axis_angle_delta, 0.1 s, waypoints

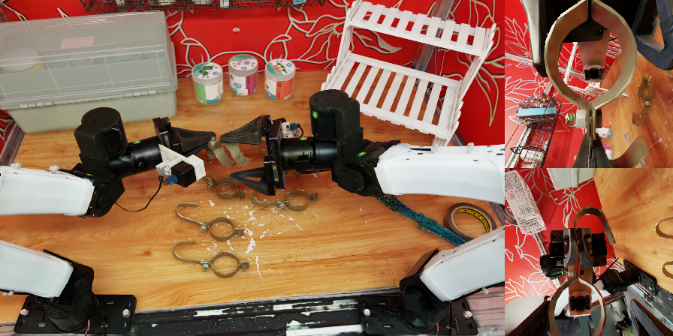R 197 27 212, 11 97 -21, -30 -17 -94, 75. L 258 74 201, 41 -91 -3, -28 -9 -96, 2. Camera -254 -4 708, 65 -1 -76, 0 -100 1

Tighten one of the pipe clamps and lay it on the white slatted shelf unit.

right position: 0.5 0.3 1.3; rotation: 0.82 -0.57 -0.09 2.1; gripper: 7.3
left position: 0.0 0.0 0.0; rotation: 0.33 -0.65 0.68 0.5; gripper: 0.0
